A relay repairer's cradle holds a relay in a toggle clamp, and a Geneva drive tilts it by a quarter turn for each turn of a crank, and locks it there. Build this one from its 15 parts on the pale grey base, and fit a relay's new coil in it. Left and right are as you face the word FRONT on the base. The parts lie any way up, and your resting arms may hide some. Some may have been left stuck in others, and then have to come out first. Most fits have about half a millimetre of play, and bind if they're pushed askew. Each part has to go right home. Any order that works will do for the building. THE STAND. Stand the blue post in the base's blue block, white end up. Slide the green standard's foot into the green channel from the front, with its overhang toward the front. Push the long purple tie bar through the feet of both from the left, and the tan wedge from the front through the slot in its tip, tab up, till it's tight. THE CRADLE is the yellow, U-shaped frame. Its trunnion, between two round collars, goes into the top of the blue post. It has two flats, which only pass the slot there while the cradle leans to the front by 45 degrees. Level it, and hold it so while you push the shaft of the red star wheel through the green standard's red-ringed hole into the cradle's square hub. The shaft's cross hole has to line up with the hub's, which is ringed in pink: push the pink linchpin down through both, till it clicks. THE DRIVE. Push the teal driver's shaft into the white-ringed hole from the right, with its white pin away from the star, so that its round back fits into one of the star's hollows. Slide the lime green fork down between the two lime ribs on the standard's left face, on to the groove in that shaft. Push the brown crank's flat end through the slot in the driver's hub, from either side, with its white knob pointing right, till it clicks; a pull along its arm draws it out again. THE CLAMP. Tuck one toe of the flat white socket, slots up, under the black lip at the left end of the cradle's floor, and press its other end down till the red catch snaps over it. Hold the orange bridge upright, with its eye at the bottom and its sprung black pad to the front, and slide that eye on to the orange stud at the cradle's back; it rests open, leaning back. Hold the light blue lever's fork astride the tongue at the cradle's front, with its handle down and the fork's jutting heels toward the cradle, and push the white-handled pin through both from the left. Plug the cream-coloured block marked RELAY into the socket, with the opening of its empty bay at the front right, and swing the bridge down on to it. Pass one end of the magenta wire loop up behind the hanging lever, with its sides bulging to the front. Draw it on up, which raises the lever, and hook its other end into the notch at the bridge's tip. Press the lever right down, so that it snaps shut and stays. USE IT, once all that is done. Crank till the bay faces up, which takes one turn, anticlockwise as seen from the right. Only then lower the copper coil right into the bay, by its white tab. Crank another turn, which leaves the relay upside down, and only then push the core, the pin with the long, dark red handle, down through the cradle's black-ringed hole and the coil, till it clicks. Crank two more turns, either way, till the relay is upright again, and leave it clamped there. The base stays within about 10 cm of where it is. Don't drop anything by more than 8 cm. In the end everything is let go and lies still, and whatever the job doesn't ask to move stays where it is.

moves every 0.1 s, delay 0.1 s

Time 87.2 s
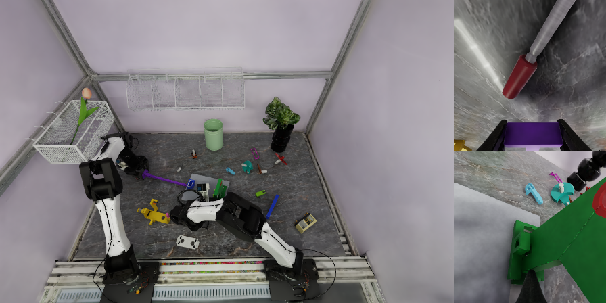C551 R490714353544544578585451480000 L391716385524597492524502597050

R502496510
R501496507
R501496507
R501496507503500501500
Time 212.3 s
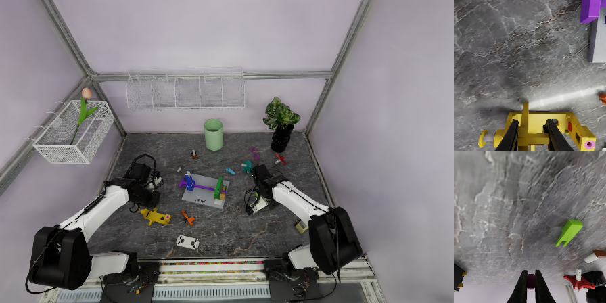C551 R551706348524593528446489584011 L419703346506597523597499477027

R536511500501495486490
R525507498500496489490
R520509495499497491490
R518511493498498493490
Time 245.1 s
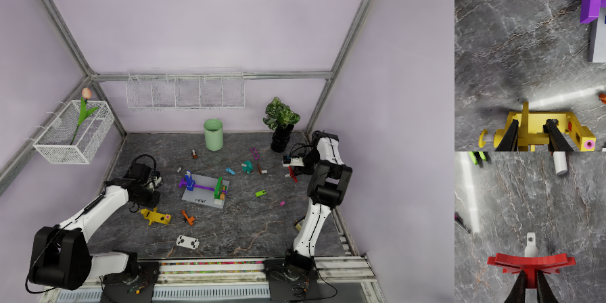C551 R585704380468595501508502600014 L419703346506597523597499477027

R503507504503523501490
R504510504503525501490
R505512506504524501490
R505510508504521501490
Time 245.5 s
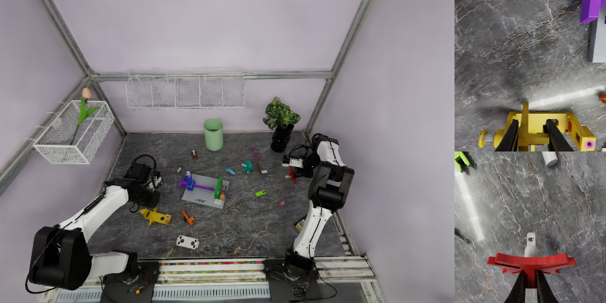C551 R585707378469595506527503596014 L419703346506597523597499477027

R505509509505521501490
R505508508505521501490
R504507507504520501490
R502504508504518501490
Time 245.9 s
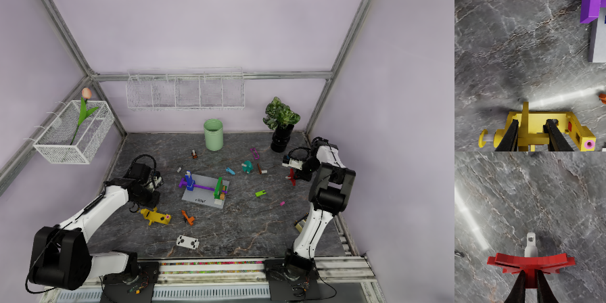C551 R586710377471595512545503589014 L419703346506597523597499477027

R501502508503517500490
R500501506503512500490
R500500506503508500490
R501501505503505500490
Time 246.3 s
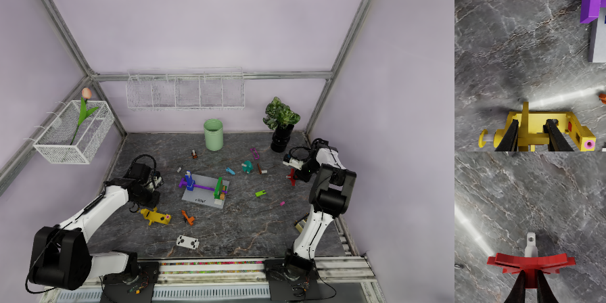C551 R586711377473595516558503582014 L419703346506597523597499477027

R501502504503503500490
R501502503503502500490
R501501503
R500500504
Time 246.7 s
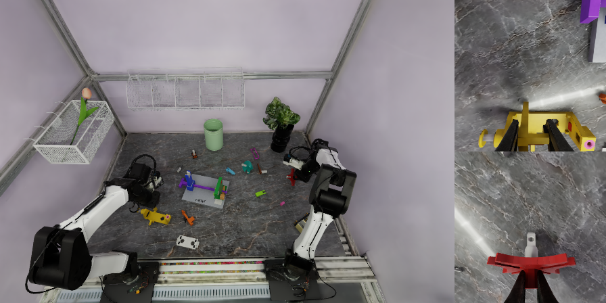C551 R586711377473595517560503580014 L419703346506597523597499477027

R500499504
R500500502
hold
hold
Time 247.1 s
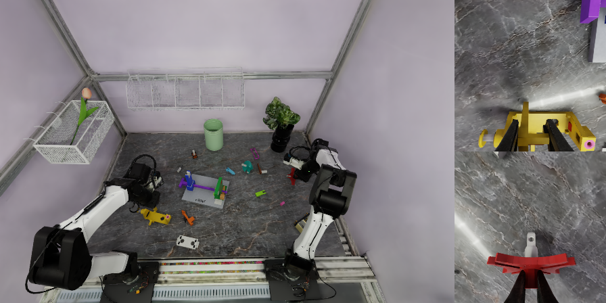C551 R586711378474595519561500579014 L419703346506597523597499477027

R498499500
R498499500
hold
R499502500
R499505500500498501490
R499506500
